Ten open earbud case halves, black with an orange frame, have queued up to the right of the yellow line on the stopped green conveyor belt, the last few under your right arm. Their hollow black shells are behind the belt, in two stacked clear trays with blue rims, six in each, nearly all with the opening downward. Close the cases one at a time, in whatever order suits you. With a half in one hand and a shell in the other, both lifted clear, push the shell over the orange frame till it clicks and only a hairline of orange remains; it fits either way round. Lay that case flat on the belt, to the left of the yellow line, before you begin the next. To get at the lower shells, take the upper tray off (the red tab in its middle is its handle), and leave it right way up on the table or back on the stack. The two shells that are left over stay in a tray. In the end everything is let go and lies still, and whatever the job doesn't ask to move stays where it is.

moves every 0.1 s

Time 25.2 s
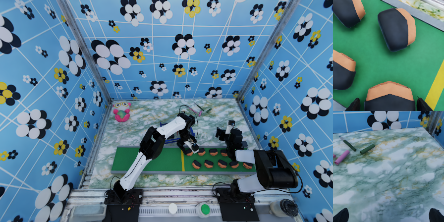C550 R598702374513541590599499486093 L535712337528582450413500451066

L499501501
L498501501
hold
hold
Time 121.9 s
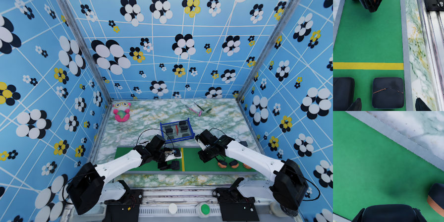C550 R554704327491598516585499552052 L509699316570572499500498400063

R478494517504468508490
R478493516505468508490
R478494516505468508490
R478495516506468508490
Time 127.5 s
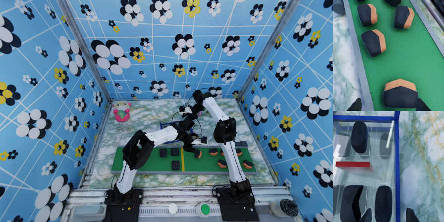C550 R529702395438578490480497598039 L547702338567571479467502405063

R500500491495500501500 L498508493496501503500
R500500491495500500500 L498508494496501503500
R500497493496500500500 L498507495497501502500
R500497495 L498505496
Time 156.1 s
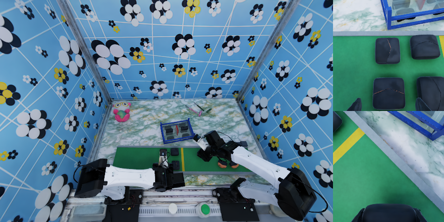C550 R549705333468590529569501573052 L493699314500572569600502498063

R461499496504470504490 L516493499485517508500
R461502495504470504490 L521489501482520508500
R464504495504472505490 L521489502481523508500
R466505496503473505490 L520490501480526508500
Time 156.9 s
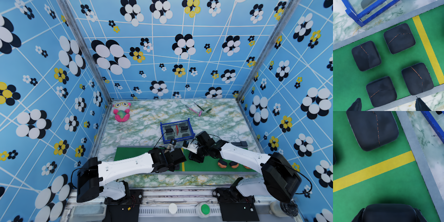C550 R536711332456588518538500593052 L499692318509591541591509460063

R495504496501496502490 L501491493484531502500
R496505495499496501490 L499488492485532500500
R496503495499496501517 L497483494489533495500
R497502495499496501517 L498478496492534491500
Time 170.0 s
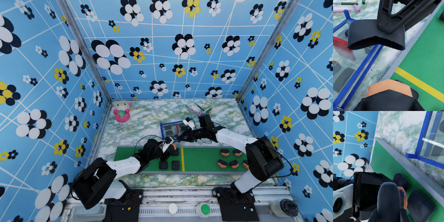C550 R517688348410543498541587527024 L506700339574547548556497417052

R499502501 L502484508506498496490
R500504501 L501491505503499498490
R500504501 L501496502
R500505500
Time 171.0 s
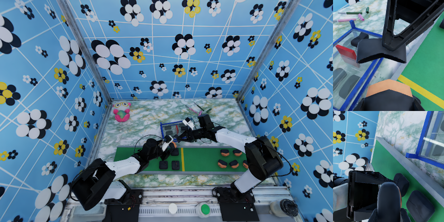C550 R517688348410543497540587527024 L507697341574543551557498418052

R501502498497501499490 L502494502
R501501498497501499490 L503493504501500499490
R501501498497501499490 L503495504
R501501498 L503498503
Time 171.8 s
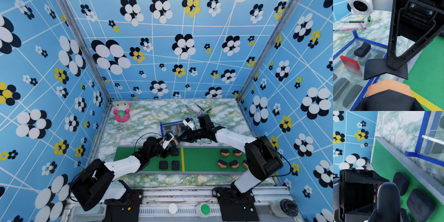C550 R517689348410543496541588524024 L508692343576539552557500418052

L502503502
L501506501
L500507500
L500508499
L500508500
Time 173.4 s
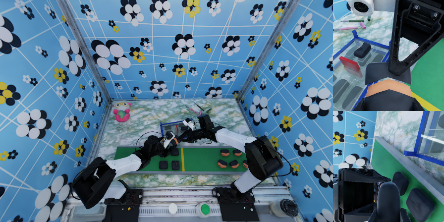C550 R517689348410544496542588524024 L509693344575541552557499418052

L503496503
L504494504
L505493505
L505497504503500495490
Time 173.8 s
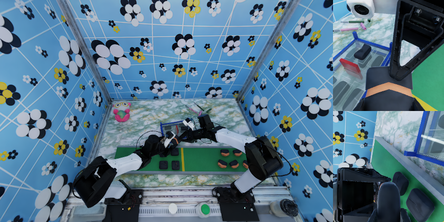C550 R517689348410544497542588524024 L510692345575540552557499418052

L507498503504500492490
L508497504506500489490
R500498498 L508495503508500488490
R498497496 L505494501507500490490
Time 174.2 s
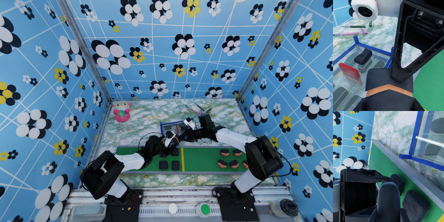C550 R518690350411546500544587523024 L512694347577533554558498419052

R497497494499497502490 L503492499505501493490
R496496493499497503490 L501492498504501495490
R496496493499497503490 L501492498504501496490
R496496493499497503490 L501492497504501496490
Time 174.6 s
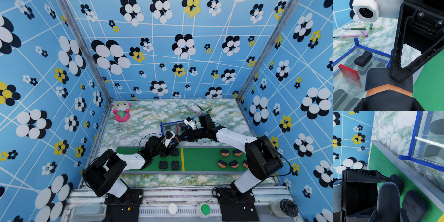C550 R518689350411545500544587523024 L512694348578531555558497419052

R496497493499497502490 L502492497503501496490
R497498494499497502490 L501493499503501497490
R498499495 L502494499502501498490
R498499495 L502495500502501498490
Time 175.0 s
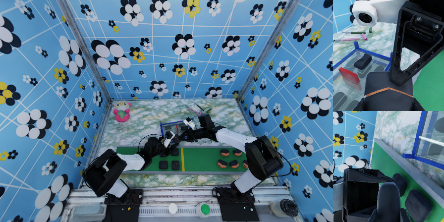C550 R518689349410544498542588524024 L512692347579528555558498418052

R499500497 L501498500
R499500498
R499500498
hold
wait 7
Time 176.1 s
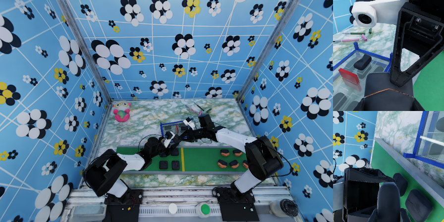C550 R518689349410543498542588524024 L512692347579528555557498418052

R500501499499500500516
R500501499499500500516
R500501499500500500512
R507504511501505497500 L499504499
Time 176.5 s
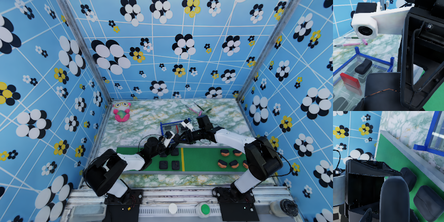C550 R515688344409540491537590524038 L513690348580524555557499418052

R509504514502507496500 L499506499498500502490
R507504513502506496500 L499506499498500502490
R508503513502505496500 L499506499498500502490
R508502512502504497500 L499506499498500502490
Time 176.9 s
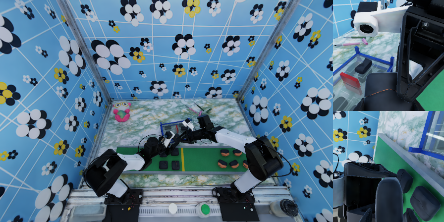C550 R517688346409542494540589523039 L513691347580525555557498418052

R511496513502503498500 L499505499
R514490515503501499500 L499504499
R514488518504501497500 L500502500
R512488518504500495500
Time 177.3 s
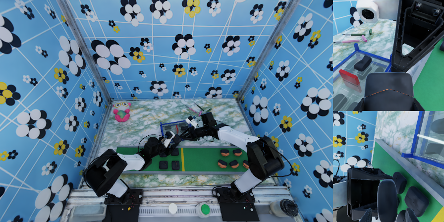C550 R521686351410544498542588522039 L512692347579527555557498418052

R507494516503500491500 L491500496499504507490
R506501516502501487500 L482500492499509514490
R505510517500502483500 L471498486499514518490
R504516517499503480500 L464497483500518519490
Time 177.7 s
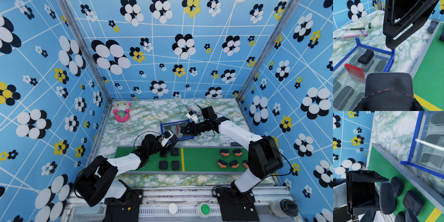C550 R523682356414552501550583525039 L506690347579535551553503415052

R504518513498502483500 L472506481499517516490
R503518512499502483500 L472516473497519516490
R500519511499501482500 L470519468497520516490
R498517512500501483500 L469512471498519513490
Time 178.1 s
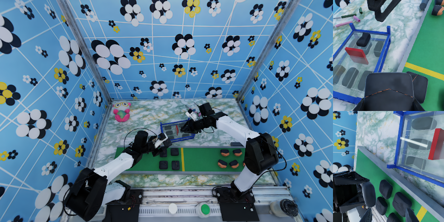C550 R523684360423564503562575524039 L495693342577549540541509409052

R498517514500501481500 L470508468499520511490
R500518514500502480500 L472510463498522511490
R500518514500501481500 L475512463497521510490
R500521513500502480500 L475513459495521509490
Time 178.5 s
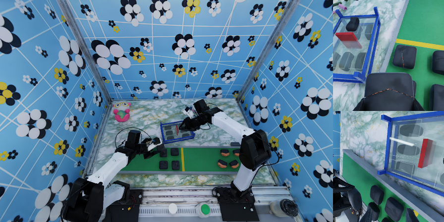C550 R522686364433574505573564523039 L485696336576559529527513404052

R500522514500502479500 L474513456493521508490
R499521513500502480500 L476512457493519506490
R499521513500502479500 L476511455490518506490
R500522513500503479500 L475512452487517506490
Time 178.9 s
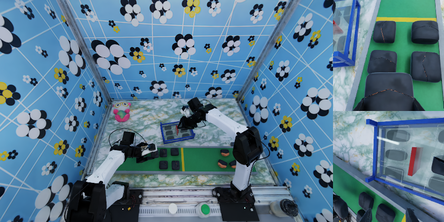C550 R520689368447584507583550524039 L476700328572568516512510401052

R500521513500503479500 L475511453485516506490
R500524515500504477500 L484514462487512502490
R500527516501504474500 L494516470490509500490
R500529516501504473500 L499518478493506499490
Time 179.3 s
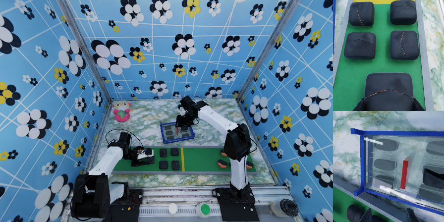C550 R517692374463592511591534524039 L471704322569572504502503400052

R502529513501504474500 L500519481494504498490
R506526510501505477500 L500519484494502498490
R508523508501504480500 L501514487495501498490
R508520507501504483500 L501510489496500498490
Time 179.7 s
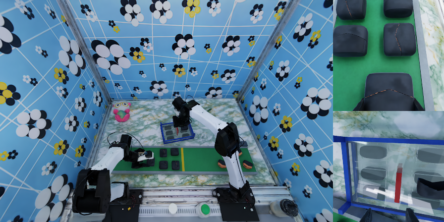C550 R516697377480597514596517522039 L471708321569572502500503400052

R506519506501503485500 L501507488496500498490
R504519505501503486500 L501507487494500498490
R503519505501502486500 L500507486494500498490
R502518505501502486500 L501508485493500498490
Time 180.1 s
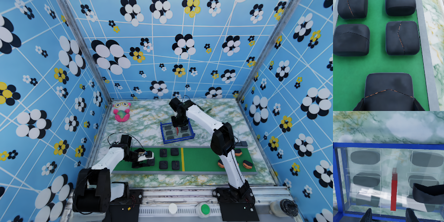C550 R516700379489598516598508521039 L471709321569572503500504400052

R504516503500502488500 L501507485493500498490
R505514501499502491500 L501506485493500498490
R506512500499501493500 L500504485493500498490
R505511500499501494500 L500504485493500498490
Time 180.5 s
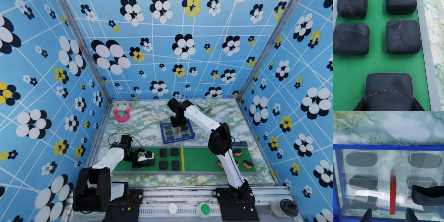C550 R516701379493598516598504520039 L471710321569572503500505400052

R504511501500501494500 L501504484493500498490
R504511501500501494500 L501504484493500498490
R503510501500501495500 L501503487494500498490
R501507500499500497500 L501500491495500498490
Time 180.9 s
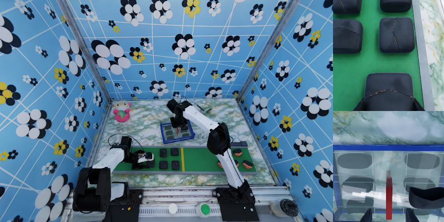C550 R517703379497599516598500519039 L471711319569572501500501400052

R500502500 L501499494497500498490
L502498496
L502498498
L502498499
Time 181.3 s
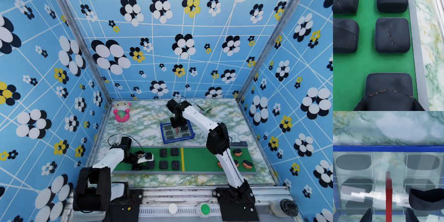C550 R517703380498599516598499519039 L471711318570571499500499400052

hold
hold
hold
hold
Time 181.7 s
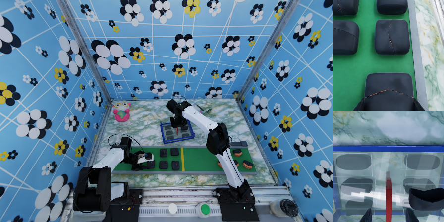C550 R517703380498599516598499519039 L471711318571571499500499400052

R500506499 L500500500500500500514
R500512498 L500500500500500500511
R501518497 L500494501500500500508
R500519498 L500488501
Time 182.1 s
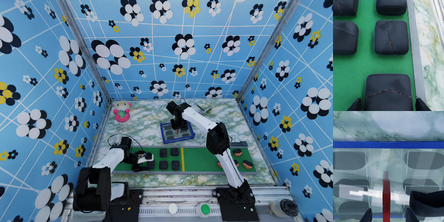C550 R518708378500599513598498519039 L471711317571571498500498400063

R497511501 L499481501
R496503503503500502500 L499476504
R496499503503500502500 L500476505
R498499501502500502500 L500479503
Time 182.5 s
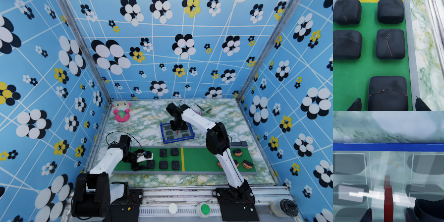C550 R517711379499599514598498519039 L471705317571571499500499400063

L499483502
R501500500 L499484502
L499485503
R500498500 L499485504
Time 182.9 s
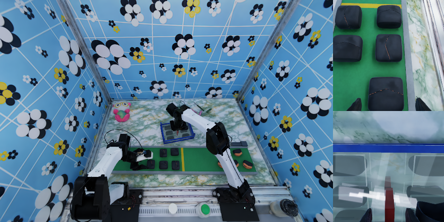C550 R517712379499599515598498519039 L471702317571571498500497400063

L500486504
R501499499 L499489504
R501500499 L499492504
L499494505
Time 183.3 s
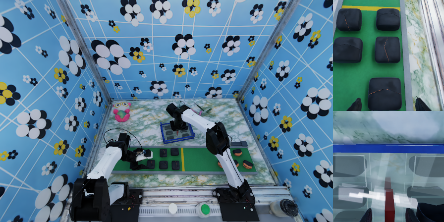C550 R517712379499599515598498519039 L471700316571570497500496400063

R501498499 L500494506
R501497500 L500494506503500501500
R501497499 L499495505
R501497499 L499498503
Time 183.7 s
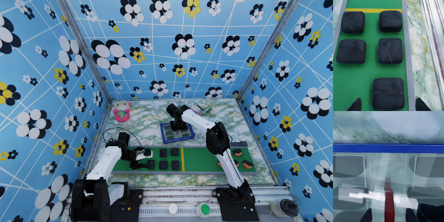C550 R517713379498599515598499519039 L471699318571571499500499400063

R501497500
R501497500
R500497499
R501497499
R501497499
